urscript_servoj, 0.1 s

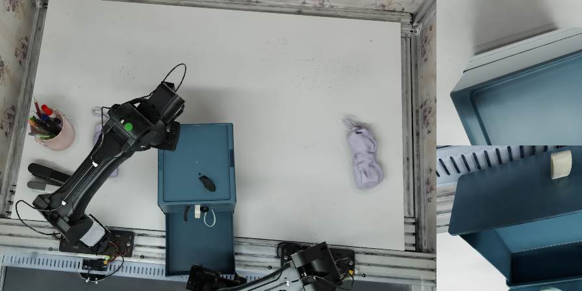R joints 116 101 83 -86 25 -51, -55 -35 135, 48 -2 -88, 15 99 6, 83. L joints -37 93 108 -91 1 -28, 246 114 270, 20 -16 -97, -18 -98 12, 4. Camera -83 -37 1455, 26 2 -97, 8 -100 0
servoj([2.0169, 1.7601, 1.4422, -1.5002, 0.4281, -0.8961]) # right
rq_move(18) # right
servoj([-0.6522, 1.6205, 1.8935, -1.5895, 0.0116, -0.4857]) # left
rq_move(243) # left

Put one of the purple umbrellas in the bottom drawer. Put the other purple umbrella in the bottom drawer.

servoj([1.9347, 1.5956, 1.3502, -1.5578, 0.4032, -0.7446]) # right
rq_move(7) # right
servoj([-0.5962, 1.6015, 1.8815, -1.6006, 0.0218, -0.4281]) # left
rq_move(246) # left
